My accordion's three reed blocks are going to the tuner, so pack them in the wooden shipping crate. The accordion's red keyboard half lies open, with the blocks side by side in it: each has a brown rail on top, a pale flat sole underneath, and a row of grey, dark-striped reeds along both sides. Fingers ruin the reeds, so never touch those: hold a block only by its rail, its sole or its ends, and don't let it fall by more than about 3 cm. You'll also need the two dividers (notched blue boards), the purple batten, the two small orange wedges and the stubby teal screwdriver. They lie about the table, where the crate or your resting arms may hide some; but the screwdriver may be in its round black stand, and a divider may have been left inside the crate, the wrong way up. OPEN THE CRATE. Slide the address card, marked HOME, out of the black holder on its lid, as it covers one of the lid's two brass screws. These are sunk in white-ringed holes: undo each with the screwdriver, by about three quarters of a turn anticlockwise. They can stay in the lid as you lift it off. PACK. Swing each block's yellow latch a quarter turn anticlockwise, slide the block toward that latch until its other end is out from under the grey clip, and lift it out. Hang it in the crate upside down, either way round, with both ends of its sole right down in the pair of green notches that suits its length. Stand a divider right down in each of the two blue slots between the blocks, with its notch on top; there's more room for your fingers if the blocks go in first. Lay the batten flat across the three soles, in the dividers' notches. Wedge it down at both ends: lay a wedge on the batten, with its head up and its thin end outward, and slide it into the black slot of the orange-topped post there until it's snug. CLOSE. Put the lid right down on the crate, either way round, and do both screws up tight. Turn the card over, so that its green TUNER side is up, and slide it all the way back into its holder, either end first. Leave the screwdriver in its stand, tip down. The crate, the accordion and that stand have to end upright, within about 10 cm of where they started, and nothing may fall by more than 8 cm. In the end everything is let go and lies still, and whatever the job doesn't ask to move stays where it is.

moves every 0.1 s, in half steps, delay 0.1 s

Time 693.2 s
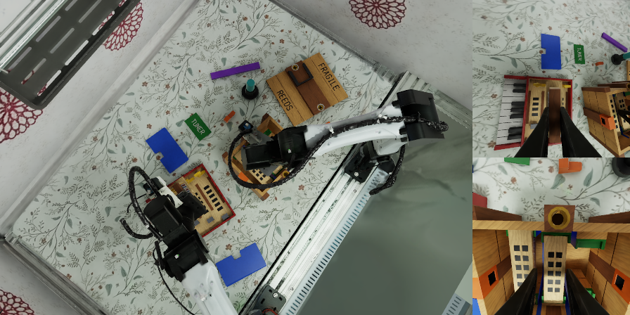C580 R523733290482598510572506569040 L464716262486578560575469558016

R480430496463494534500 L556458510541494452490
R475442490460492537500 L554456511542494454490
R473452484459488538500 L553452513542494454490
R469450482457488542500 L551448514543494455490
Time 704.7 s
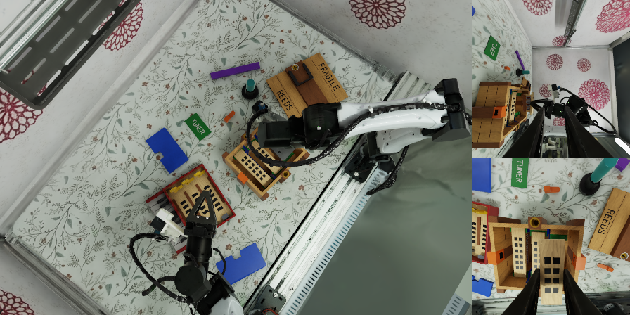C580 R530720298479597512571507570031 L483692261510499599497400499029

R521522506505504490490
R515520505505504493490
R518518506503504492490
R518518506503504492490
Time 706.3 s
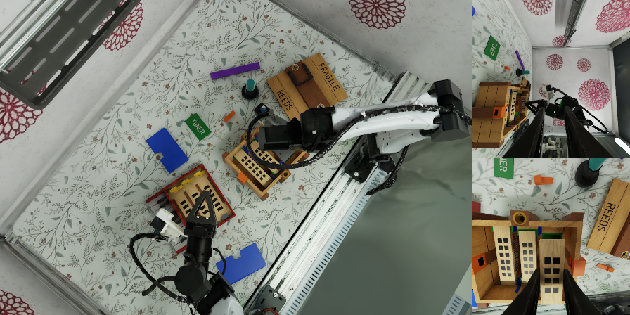C580 R533725299483598514572503569031 L483692261510499599497400499029

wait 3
R499500498
hold
R500500497
hold
R500504497
R499506498
R499508498
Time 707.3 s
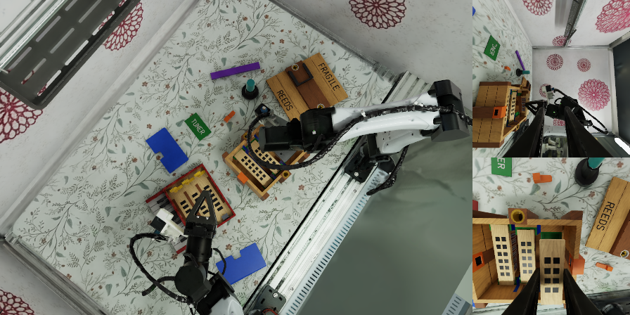C580 R533726299484598514572502569031 L483692261510499599497400499029

R496506498
R494506500
R493506498
R493506498
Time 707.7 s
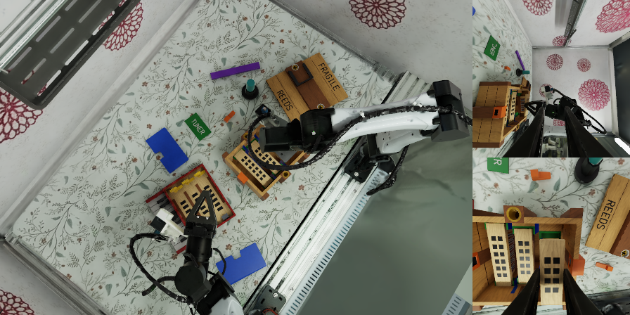C580 R534727299485598514572501569032 L483692261510499599497400499029

R493504498
R493502498
R493500498
R494500500
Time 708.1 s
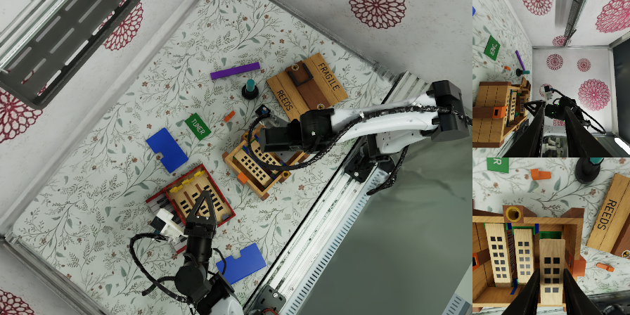C580 R534727299484598514572502569032 L483692261510499599497400499029

R494500500
R494500500
hold
hold
hold
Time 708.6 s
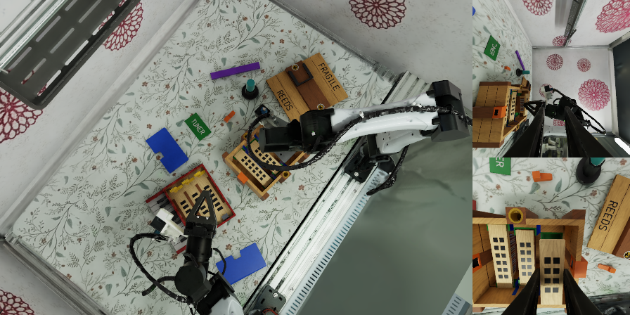C580 R533727299483598514572503569032 L483692261510499599497400499029

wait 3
R500502500
hold
R500502500
R500506500
R500510500
R500512500
R500510500
R497510500
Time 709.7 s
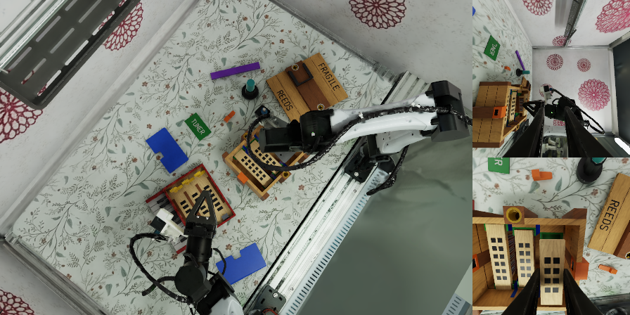C580 R533728299483598514572503569032 L483692261510499599497400499029

R497510500
R497512500
R498512501
R498510501
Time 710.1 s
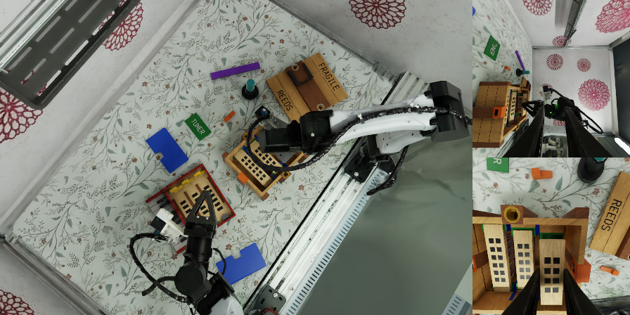C580 R533730299483598514572503569032 L483692261510499599497400499029

R497506500
R497504500
R500504500
hold
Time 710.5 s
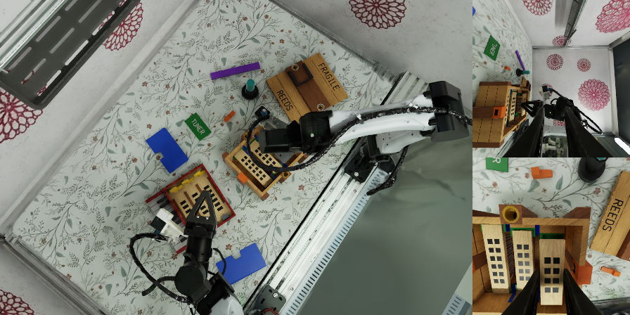C580 R533730299483597514572503569032 L483692261510499599497400499029

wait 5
R500504500
R500508500
R500512500
R497514500
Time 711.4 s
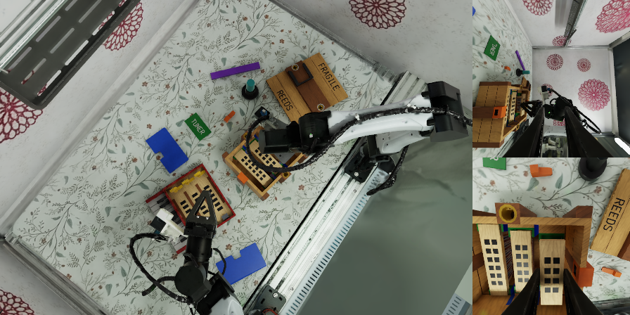C580 R533731299483598514572503569032 L483692261510499599497400499029

R497514500
R497512500
R497510500
R497508500
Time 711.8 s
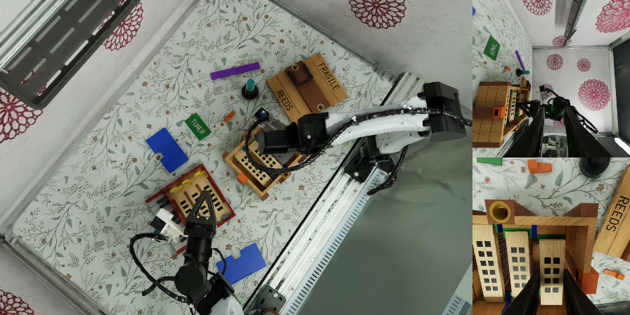C580 R533734299484598514572502569032 L483692261510499599497400499029

R497508500
R497508500
R497508500
R497508500
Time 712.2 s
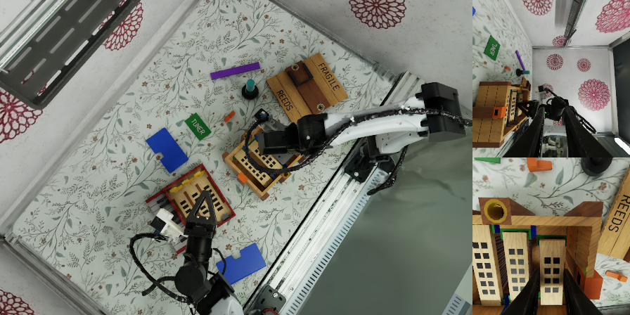C580 R533735299483598514572502569032 L483692261510499599497400499029

R499508498
R499508498
R499506498
R500504500
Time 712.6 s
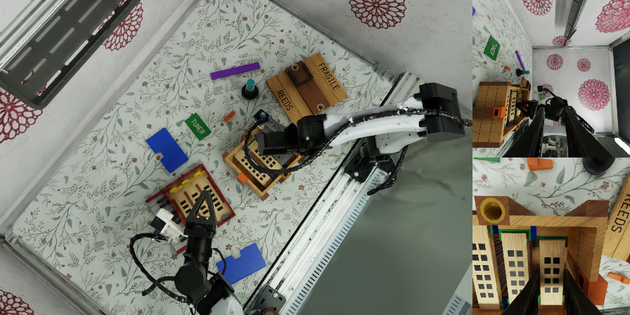C580 R533736299483598514572503569032 L483692261510499599497400499029

hold
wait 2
R500502500 L502508493494498500500
R500504500 L504518486487496498500
L506528476479494497508
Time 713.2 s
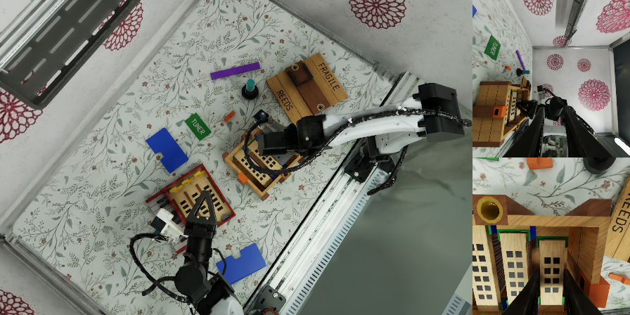C580 R533737299483598514572503569032 L483692260510500599497400501029

L508538469472492495508
R499502498499500498514 L507552465464490494510
R499502498499500498509 L507566462458488491506
R499502498499500498505 L509576458451488489510
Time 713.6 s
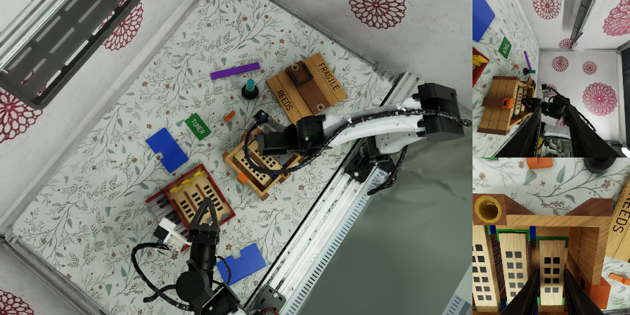C580 R533737299483598514572502569038 L484694255506510599496401510040

L510578457448488489507
R499478498 L509578452446486489510
R499458498 L508570451447486490507
R495430497494500505500 L510566447445486492511
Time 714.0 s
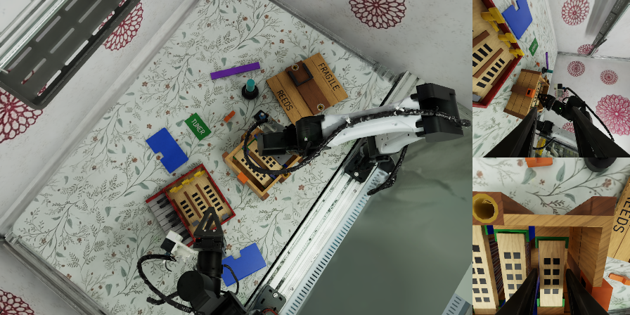C580 R533737299484598514572502569040 L486703248500532595490406532052

R488410495488500513500 L513566444444486490508
R485414489476498521500 L514568443444486490512
R481426487467496529500 L516568439444486490508
R477442483459492532500 L519566439444488490511
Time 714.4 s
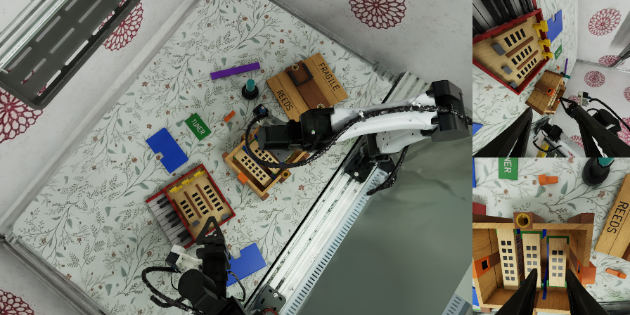C580 R530727298477597509573511568040 L487712240494555583482417553066

R469450476456488535500 L518562438444488490507
R462454472454486539500 L518558438443488491511
R460456469456486541500 L516560436443486491508
R456452467454486545500 L516562436441486490511
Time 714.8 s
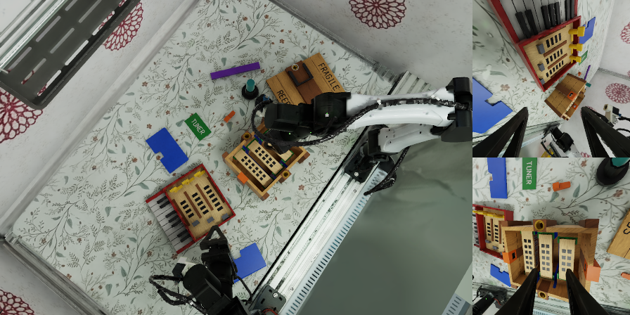C580 R527721297463593491570534563040 L489721232492575566475434571079

R453444467454486548500 L516562433443484489508
R450438466454484550500 L515558432443482489508
R449434468455484552500 L515554432444480490505
R450432466455486552500 L515552432444480490500
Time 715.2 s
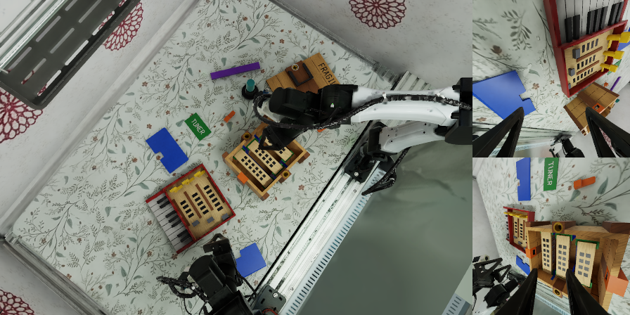C580 R521718294449581472561557555040 L492730224492590544468456584091

R450428466453486553500 L515552432444480490500
R451424468455486555500 L514552430444480490500
R451418471454488557500 L515550429444480490500
R452414472454488557500 L515542437451482492500
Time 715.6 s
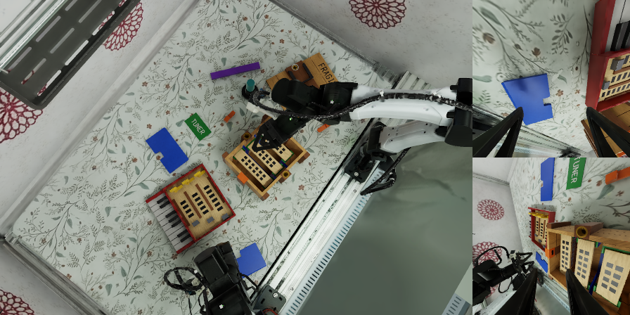C580 R515714291437564456549577541040 L493738216494598520460479589092

R454410474457488558500 L516534442457486492500
R455408475459486556500 L513522454468490493500
R459414477462486554500 L513512463476492494500
R465422480466488550500 L512506468482496494500
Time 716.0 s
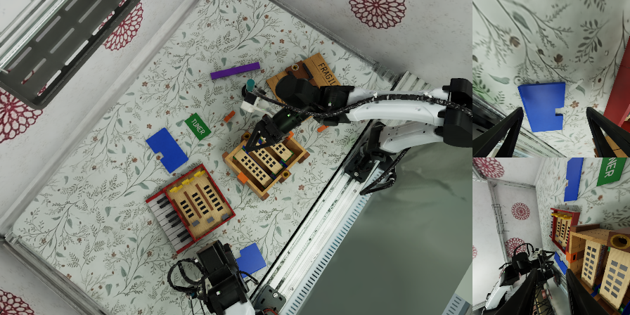C580 R509708288426540445532592523040 L494742212495600506455492589092

R471426485471488546500 L512504471483496496500
R480428489480490541500 L513504473485498495500
R484430490483490538500 L513504473485498495500
R489438491485492534500 L512504477486498496500
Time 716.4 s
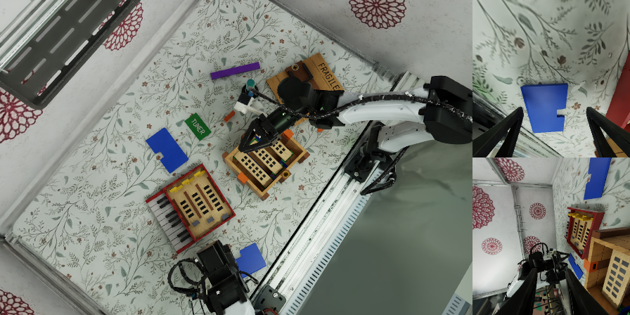C580 R504704286423521440519598509040 L494743211495600504454494588092

R489444491486492533500 L508504482489498496500
R495454491489492528500 L505502490493500498500
R497452490491492529500 L502500496
R498452489491492529500
